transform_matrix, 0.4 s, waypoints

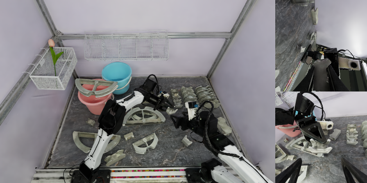R 268 -172 180, 77 49 -41, 40 -87 -31, 90. L 324 -142 160, -47 -87 -17, 13 -26 96, 31. Camera -122 62 864, 64 -1 -77, -1 -100 0
right matrix: 0.505 0.395 0.768 0.268 -0.074 -0.866 0.495 -0.172 0.860 -0.307 -0.408 0.180; gripper: 0.090
left matrix: 0.872 0.134 -0.470 0.324 -0.426 -0.262 -0.866 -0.142 -0.239 0.956 -0.172 0.160; gripper: 0.031

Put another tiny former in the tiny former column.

right matrix: 0.503 0.389 0.772 0.268 -0.084 -0.867 0.491 -0.171 0.860 -0.312 -0.404 0.180; gripper: 0.091
left matrix: 0.872 0.145 -0.467 0.325 -0.418 -0.274 -0.866 -0.142 -0.253 0.951 -0.178 0.154; gripper: 0.000
